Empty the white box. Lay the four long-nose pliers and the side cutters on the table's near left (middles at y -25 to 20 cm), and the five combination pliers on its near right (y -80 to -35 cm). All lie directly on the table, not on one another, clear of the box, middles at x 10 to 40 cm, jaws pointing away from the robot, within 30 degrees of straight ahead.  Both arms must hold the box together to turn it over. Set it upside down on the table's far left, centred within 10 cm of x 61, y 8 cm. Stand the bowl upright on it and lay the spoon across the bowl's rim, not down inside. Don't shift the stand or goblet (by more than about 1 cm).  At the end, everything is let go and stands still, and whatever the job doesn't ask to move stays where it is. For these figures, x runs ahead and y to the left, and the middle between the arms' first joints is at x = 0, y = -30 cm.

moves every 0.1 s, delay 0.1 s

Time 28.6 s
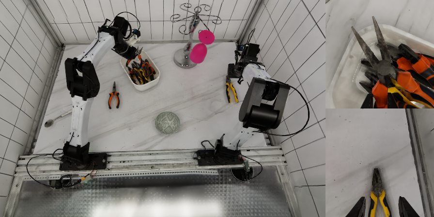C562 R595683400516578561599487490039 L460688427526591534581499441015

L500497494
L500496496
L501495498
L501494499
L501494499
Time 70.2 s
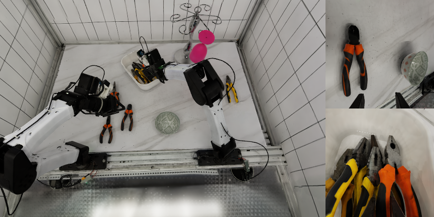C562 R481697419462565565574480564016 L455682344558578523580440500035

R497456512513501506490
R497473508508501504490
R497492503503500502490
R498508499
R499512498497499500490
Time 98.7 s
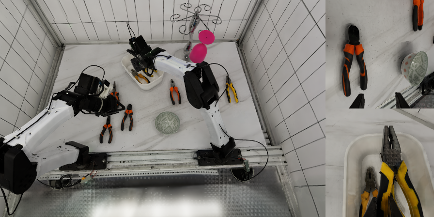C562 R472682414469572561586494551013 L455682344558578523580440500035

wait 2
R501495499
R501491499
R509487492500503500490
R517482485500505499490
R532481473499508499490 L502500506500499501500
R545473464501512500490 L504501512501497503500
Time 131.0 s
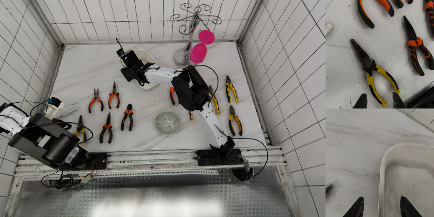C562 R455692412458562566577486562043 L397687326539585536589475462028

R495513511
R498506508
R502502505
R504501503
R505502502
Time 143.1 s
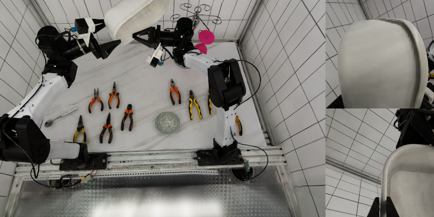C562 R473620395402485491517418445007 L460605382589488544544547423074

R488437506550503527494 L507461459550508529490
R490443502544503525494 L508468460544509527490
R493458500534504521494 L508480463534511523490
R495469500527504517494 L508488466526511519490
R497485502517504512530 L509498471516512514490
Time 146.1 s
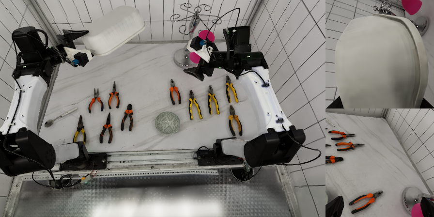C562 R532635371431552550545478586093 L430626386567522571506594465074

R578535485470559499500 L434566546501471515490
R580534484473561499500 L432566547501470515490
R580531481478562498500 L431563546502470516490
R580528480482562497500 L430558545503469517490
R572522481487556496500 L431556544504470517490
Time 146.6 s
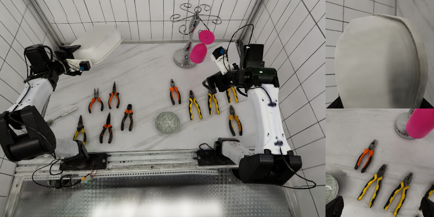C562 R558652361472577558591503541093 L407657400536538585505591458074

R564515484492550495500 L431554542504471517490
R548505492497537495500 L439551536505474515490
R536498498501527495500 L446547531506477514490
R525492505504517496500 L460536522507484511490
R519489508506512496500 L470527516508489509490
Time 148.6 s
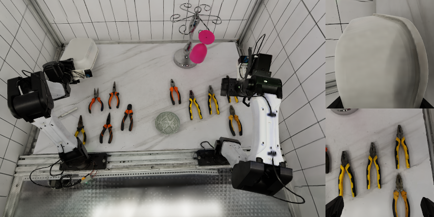C562 R575656356504582557600500494093 L384687413497539592501592461074

hold
L499504498
L498508497
L496517494500498500490
L496524493
L497524494500498500490
L496518496
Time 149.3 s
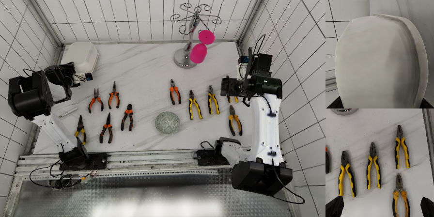C562 R575656356504582557600500494093 L382694411496540592501592460074

L497512498
L498511498
L499509498499499499514
L500508497498499499510
L500507497498499499509
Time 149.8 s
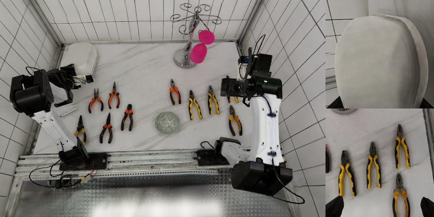C562 R575656356504582557600500494093 L381695411495537593500593463085

L501508497497499499500
L501508497497499498500
L501508497497499498500
L502507497497500498509
L502506498497500498509
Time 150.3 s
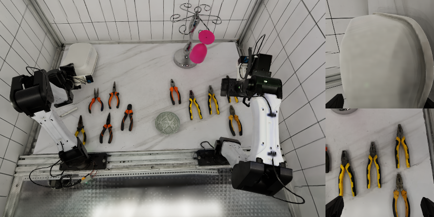C562 R575656356504582557600500494093 L381696411494537593501593463087

L502505498498500498506
L502504499
L501503499
L501502500
L501501500497500500500
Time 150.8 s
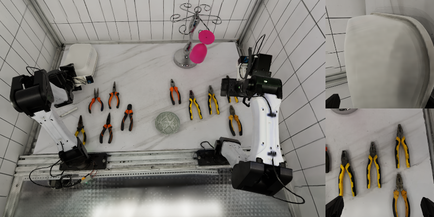C562 R575656356504582557600500494093 L381697410494539592502592461093

L501501499495500500500
L500500496492500501500
L499494495492500501500
L498488489492501502500
L499485485494501502500
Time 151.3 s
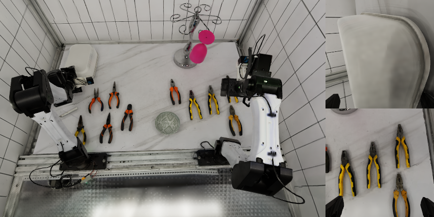C562 R575656356504582557600500494093 L382700408495547588505588453093

L499474481497501503500
L498468477498501503500
L501459474498501502500
L505452475498502501500
L519457471496504500500
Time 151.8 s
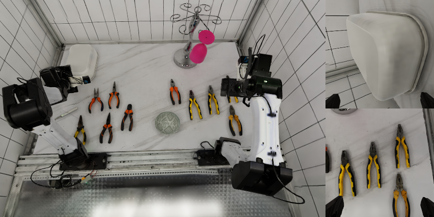C562 R575656356504582557600500494093 L382689401493550587504587450093

L530467467493505498500
L548486460488506496500
L561502454484507494500
L569514448481506493500
L566518445481504493500
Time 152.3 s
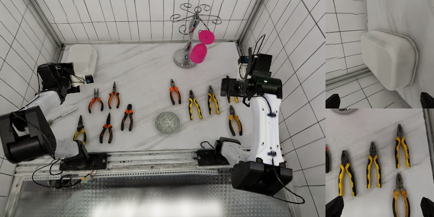C562 R575656356504582557600500494093 L400676388502556583502583444093

L564517444481503494460
L561516445481501494460
L559515446481500494472
L557516445481499495494
L555516445482498495500
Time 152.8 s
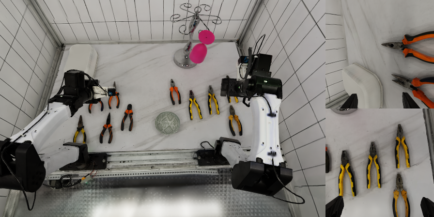C562 R575656356504582557600500494093 L428680372516569570501571430049

L554513447483497495500
L553509450484496495500
L553504455486496495500
L555500458487496494500
L557500459487496494500
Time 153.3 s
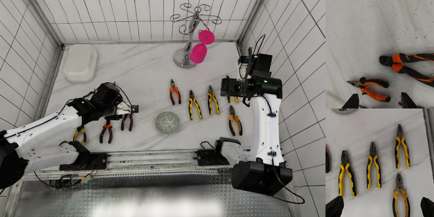C562 R575656356504582557600500494093 L459687348526583549497552414048

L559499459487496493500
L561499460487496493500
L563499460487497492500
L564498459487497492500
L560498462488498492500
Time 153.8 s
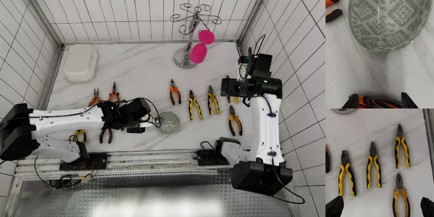C562 R575656356504582557600500494093 L482690333531589535496538407048

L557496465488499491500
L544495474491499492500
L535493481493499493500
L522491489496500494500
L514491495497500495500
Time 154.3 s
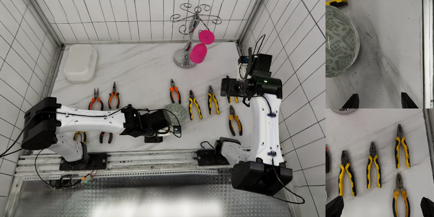C562 R575656356504582557600500494093 L499692322535590525498527404048

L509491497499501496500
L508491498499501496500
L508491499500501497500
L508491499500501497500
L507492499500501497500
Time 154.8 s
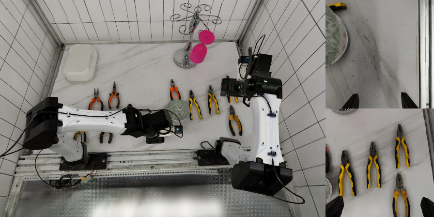C562 R575656356504582557600500494093 L500692321537590523500525403048

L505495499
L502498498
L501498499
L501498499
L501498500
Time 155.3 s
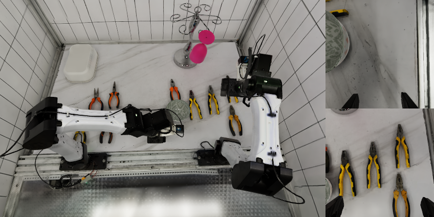C562 R575656356504582557600500494093 L502690321538589523500525403048

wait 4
L504499505
L509499510500499500500
L520500521500497500500
L527505530500496502500
L531514538500495503500
L531520540500496503500
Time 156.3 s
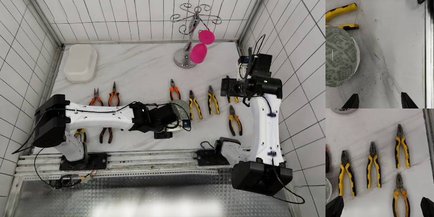C562 R575656356504582557600500494093 L510688327540588524503525403048

L525527531500498503500
L521531524
L513529515
L510525511
L506517509
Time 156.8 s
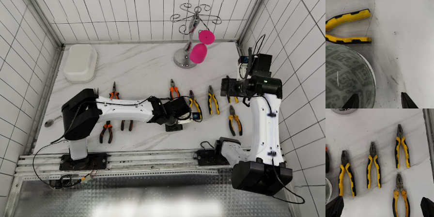C562 R575656356504582557600500494093 L519697336537589525505525403048

L504512508
L502508507
L501507506
L499507505
L498509505
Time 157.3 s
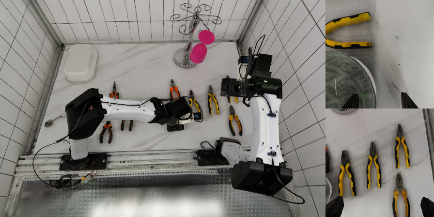C562 R575656356504582557600500494093 L521699337539588526505526404048

L497509505
L497508504
L498505502
L499502500
hold
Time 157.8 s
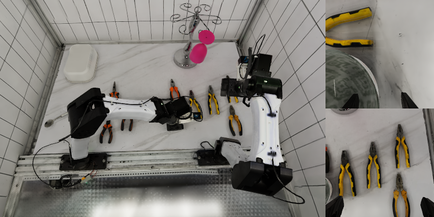C562 R575656356504582557600500494093 L521701339537589526505526403048

hold
L499503504500499500460
L499504509500499500460
L499505509500499500470
L499504506500500501492
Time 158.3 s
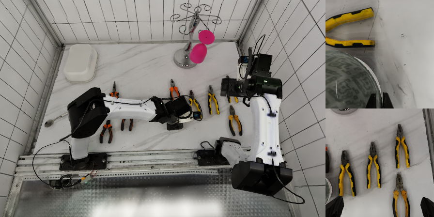C562 R575656356504582557600500494093 L521701340538589526506526403006

L499503502500500501495
L499503501500500501495
L499500501499500501495
L499498501
L499488501
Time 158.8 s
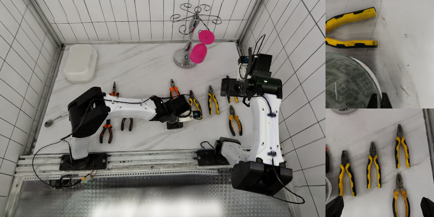C562 R575656356504582557600500494093 L521701341538589525505525403005

L498477500
L499468500
L501461501
L501463502502499498495
L500469502502499497495
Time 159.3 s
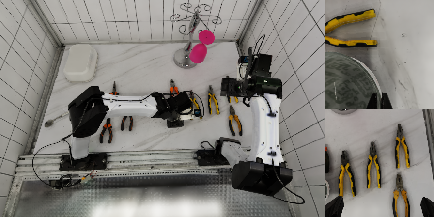C562 R575656356504582557600500494093 L521697340535591523504523403005

L499474501503499497495
L500475501503499496495
L502474502503499495495
L503474502503499495495
L503474503503499495495
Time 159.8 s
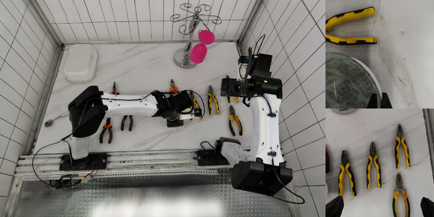C562 R575656356504582557600500494093 L520697340533592522503522402005

L503475503503499495495
L504481503503499496495
L502490502502499498495
hold
L498505501
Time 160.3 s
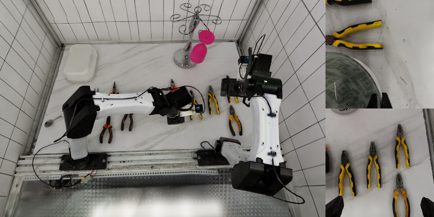C562 R575656356504582557600500494093 L521689341538589524505524403005

L498505501
L499505500
L499504500
L499504500
L499505500
L499504499
L500504499
L499504499
L499504500
L499504500
L499504500
L500504499
L500504499
L499504499
L499504500
L499503500
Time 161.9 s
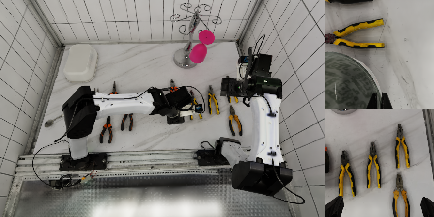C562 R575656356504582557600500494093 L521689341537589525506525403005

L500503500
hold
hold
hold
hold
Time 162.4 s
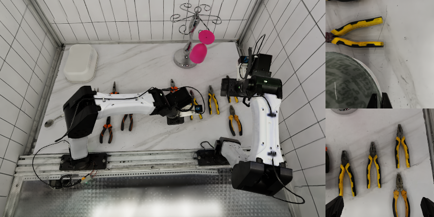C562 R575656356504582557600500494093 L520690341537590525506524403005

hold
L493497505500499499495
L486495510500498499495
L470488521500495499495
L459476533501492497495
L447463542502490495495
L441457545503489495495
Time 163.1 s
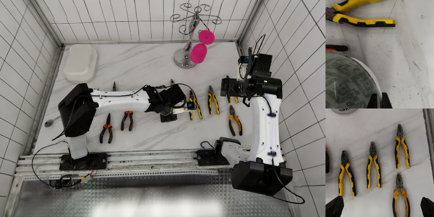C562 R575656356504582557600500494093 L510693348531591526513523404005

L436460544502490496495
L434468542500491498495
L432474540499491499495
L432477538499492499495
L433477536499493499495
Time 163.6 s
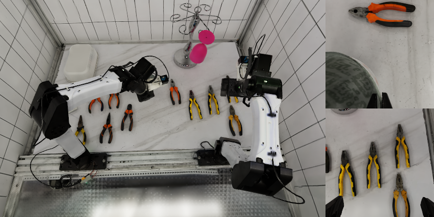C562 R575656356504582557600500494093 L479681371526589536536526410005

L434477536499493499495
L436477537500493498495
L438474539501493497495
L441473543502494496495
L442477545502494497495
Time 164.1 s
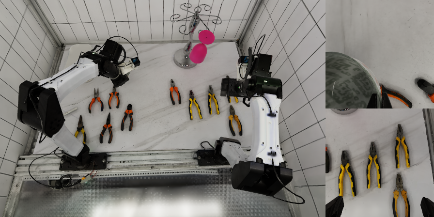C562 R575656356504582557600500494093 L451677386518590539552525418005

L442485546500494497495
L441492544499494498495
L441493543499493497495
L441491544500493497495
L442491545501493497495
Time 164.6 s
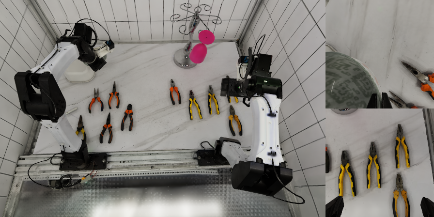C562 R575656356504582557600500494093 L422675405511590542566525429005

L442492545501493497495
L446497541501493497495
L450501537500494497495
L464508527500496497495
L476512520500498497495
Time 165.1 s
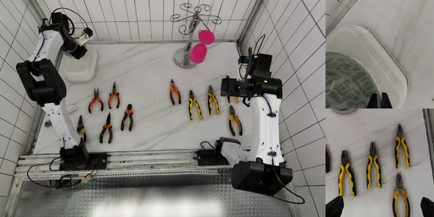C562 R575656356504582557600500494093 L394678424503590544577526442005

L491514509500501496495
L498511507501502497495
L503504506503503497495
L503501506504503497495
L504500505503503497539
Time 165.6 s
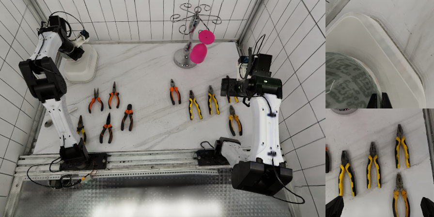C562 R575656356504582557600500494093 L390684426502591542579524443005

L504499502502503497539
L504499500501503497528
L505500497500503496500
L505501496499503496500
L505501495499503496500
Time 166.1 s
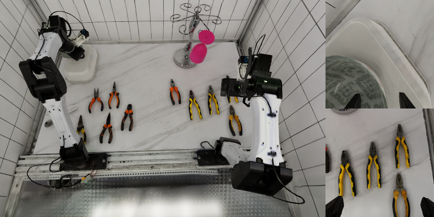C562 R575656356504582557600500494093 L390684428502589545578527444043

L504500496499502497500
L503499496499502497500
L502496497
L501490495
L500483494
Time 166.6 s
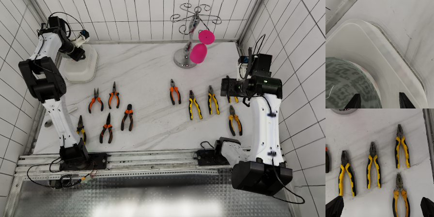C562 R575656356504582557600500494093 L391684427506589544578524442043

L499471490499497500500
L498458488499494500500
L496457480498485498500
L494461471496476496500
L492478461492463494500
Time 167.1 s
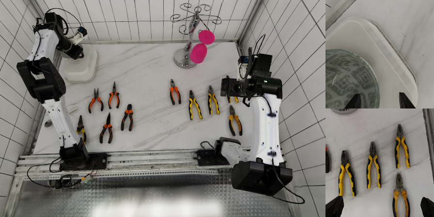C562 R575656356504582557600500494093 L391676422506591542583519447043

L490494455488454493500
L488510450486447492500
L488517450486443493500
L487516450488441496492
L487512452491439499492
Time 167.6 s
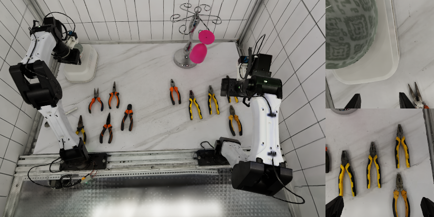C562 R575656356504582557600500494093 L390680404498597525600503498040

L486509452494439502495
L485509451495438505500
L484510452496438508500
L483510454498438510500
L483512454499438513500
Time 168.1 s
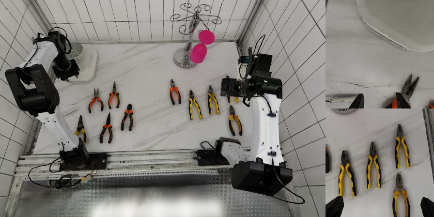C562 R575656356504582557600500494093 L388688385485599508577506563036

L483511455501439515500
L482510456503440519500
L482509457504440521500
L481509458506441524500
L480508458508442526500
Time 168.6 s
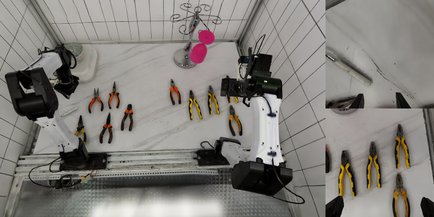C562 R575656356504582557600500494093 L385696368473596489516516598036

L480506460508447528500
L481504464509452528500
L483500473508462525500
L485497479507471522500
L488492488505482517500
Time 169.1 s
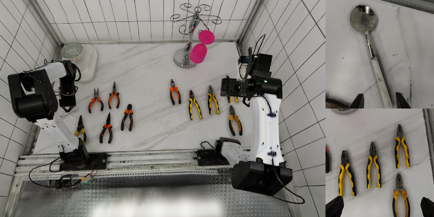C562 R575656356504582557600500494093 L382702355462589475459508591036

L490490492502490513500
L492490494500495511500
L493490494499498509500
L493490494498499508500
L494491494498500508500
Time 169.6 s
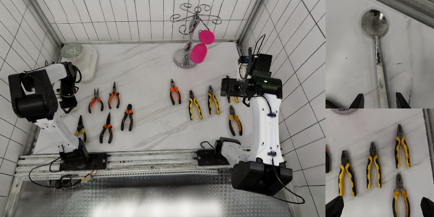C562 R575656356504582557600500494093 L381702355460588475451502587036

L494492494497501506500
L496494494497501505500
L497496494497501503500
L499498495
L500499497
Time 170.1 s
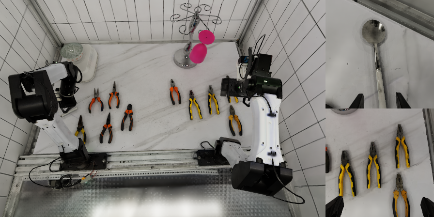C562 R575656356504582557600500494093 L380700354454585474451500587036

hold
hold
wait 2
L499505500
L498509500
L493518498500499499500
